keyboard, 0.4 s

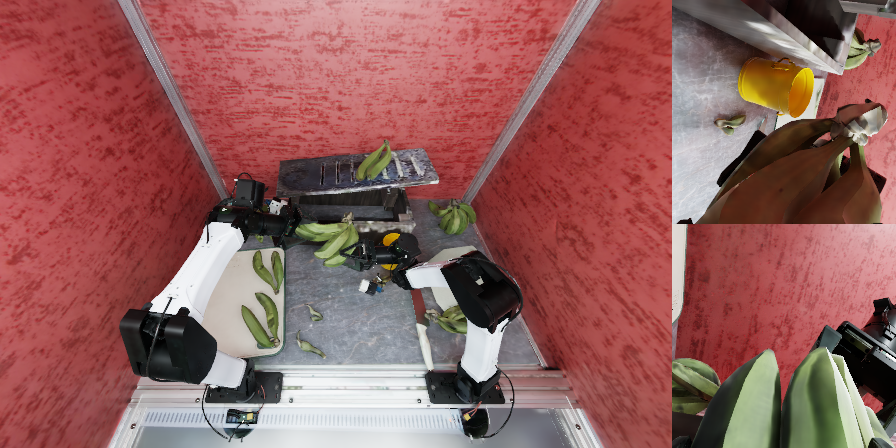R 26 599 361, -99 -6 -8, 8 -97 -24, 73. L -78 526 409, 77 55 31, 49 -83 26, 70. Camera 797, 1 77 63, 100 -1 0

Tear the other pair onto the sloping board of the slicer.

R> d1 w1 x10 L> a6 r4 w4 x8
